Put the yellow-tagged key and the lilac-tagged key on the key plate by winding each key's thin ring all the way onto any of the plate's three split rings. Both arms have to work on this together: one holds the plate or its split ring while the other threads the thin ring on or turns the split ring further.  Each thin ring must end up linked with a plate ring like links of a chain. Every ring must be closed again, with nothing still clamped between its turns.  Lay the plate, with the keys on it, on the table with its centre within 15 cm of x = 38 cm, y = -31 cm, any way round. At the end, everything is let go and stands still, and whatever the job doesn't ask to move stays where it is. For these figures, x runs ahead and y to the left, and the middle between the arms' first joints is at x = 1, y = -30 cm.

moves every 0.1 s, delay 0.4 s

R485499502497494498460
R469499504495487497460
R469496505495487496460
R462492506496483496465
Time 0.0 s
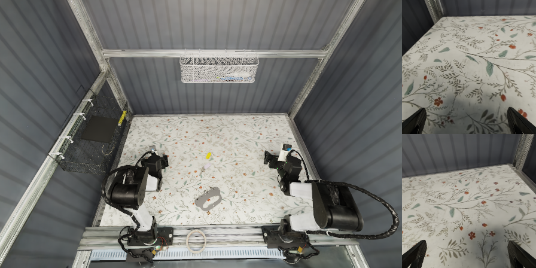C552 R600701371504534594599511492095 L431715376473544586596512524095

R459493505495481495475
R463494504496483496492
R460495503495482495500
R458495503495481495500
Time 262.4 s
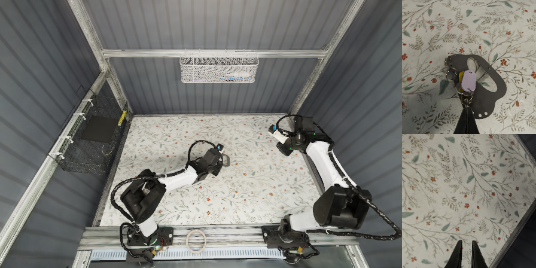C552 R598681369490586550571471564012 L519705358540572557581501442001

L495514490495500503499
L497514492496500503499
L497514493496500502499
L497515493496501503499
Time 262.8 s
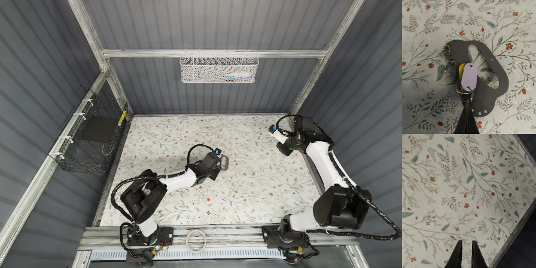C552 R598681369490586550571471564012 L516711355537576553582500443001

L497514493496501503499
L497513494496501502499
L497512495496501502499
L497513495496500502499
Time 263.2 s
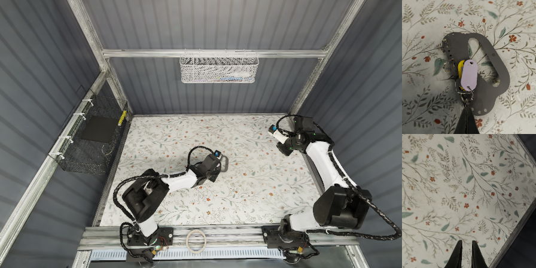C552 R598681369490586550571471564012 L515714353536578552582500443001

L497511495496500502499
L497508495497500502499
L497505496
L497504496
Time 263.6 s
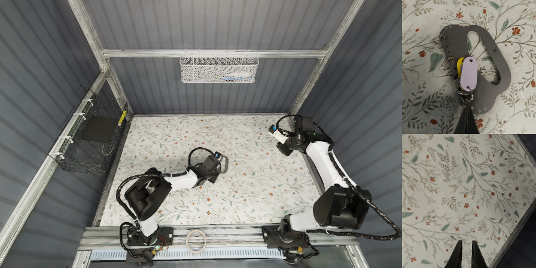C552 R598681369490586550571471564012 L515718352535579550582500442001

L497504496
L497504496
L497504496
L497504496
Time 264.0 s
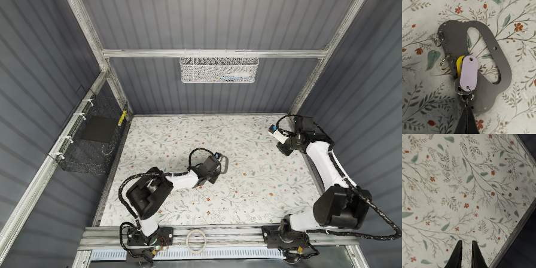C552 R598681369490586550571472564012 L515719352535580549582500442001

L497504496
L497503497
L498502498
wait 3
L499501499500500500518
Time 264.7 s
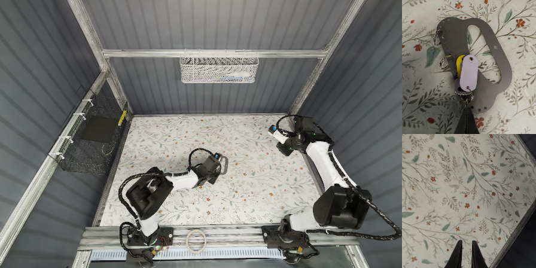C552 R598681369490586549571472564012 L515719352534581548582500442001

L499501499500500500518
L500500500500500500513
L501499501
L502498501
L502498501
L499481498500500500505
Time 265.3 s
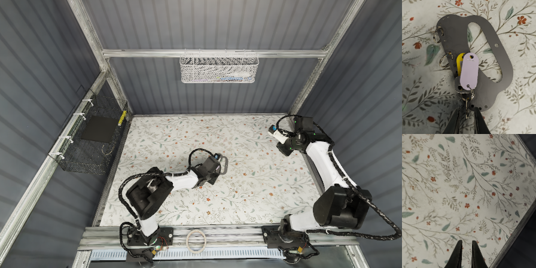C552 R598681369490586549571472564012 L514720351533582547582500442018

L496464493500500500505
L494448490
L496434491503500497500
L495435490502500498500
L492442487
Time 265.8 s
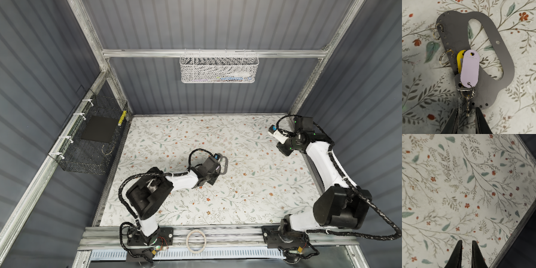C552 R598681369490586549571472564012 L513720350532583546582500442022

L492463489
L493480492
L494492495
L497494498
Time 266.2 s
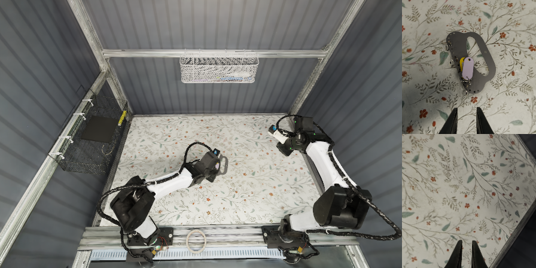C552 R598681369490586549571472564012 L512700347535580548581499442023

L500490501
L502489504503500498500
L502491504503500497500
L502494503502500498500
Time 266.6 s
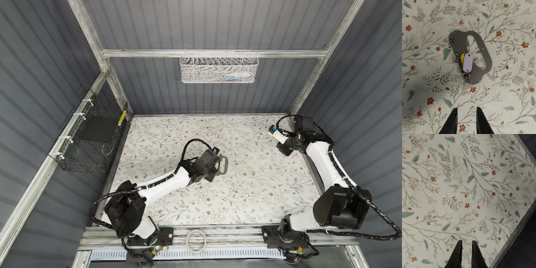C552 R598681369490586549571472564012 L510697344532583545581500442023

L502497503
L502499502
L501499502
L501500502
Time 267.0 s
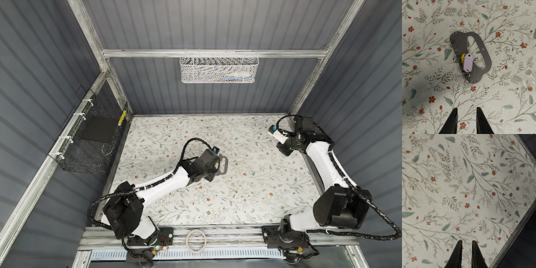C552 R598681369490586549571472564012 L510695345533582546582500442023

hold
hold
hold
hold
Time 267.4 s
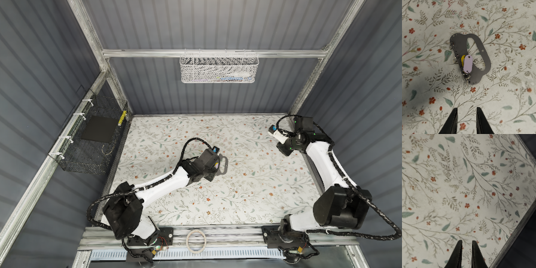C552 R598681369490586549571472564012 L511695345534582547582499442023

L500502499
L500502499
L500502499
L499502499
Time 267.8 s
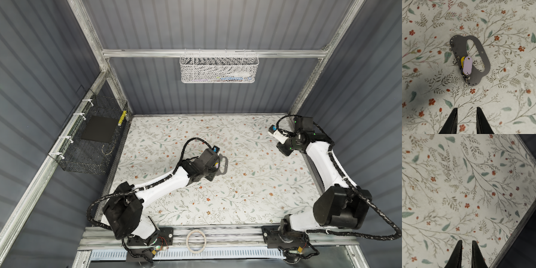C552 R598681369490586549571472564012 L511694345534581547582499442023

hold
hold
L500502499
hold
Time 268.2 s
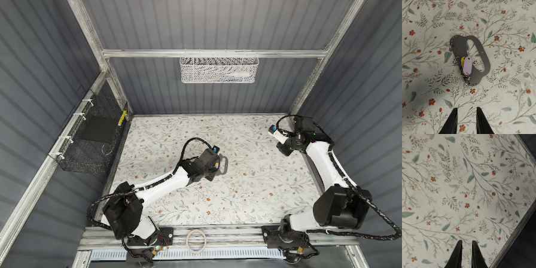C552 R598681369490586549571472564012 L511694345534581547582499442023

hold
hold
hold
hold
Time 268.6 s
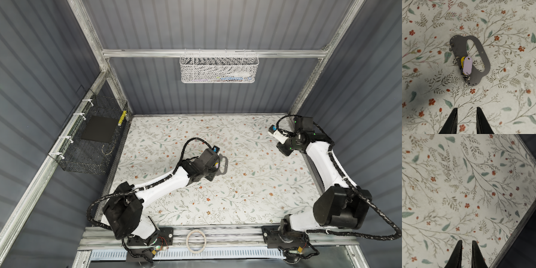C552 R598681369490586549571472564012 L511694345534581547582499442023

hold
hold
hold
hold
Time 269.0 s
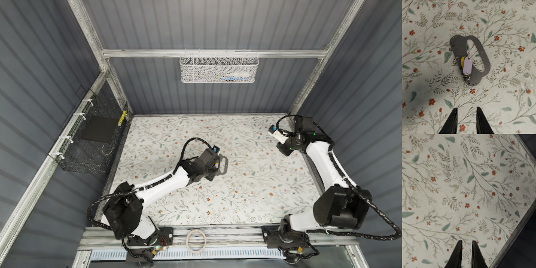C552 R598681369490586549571472564012 L511694345534581547582499442023

done
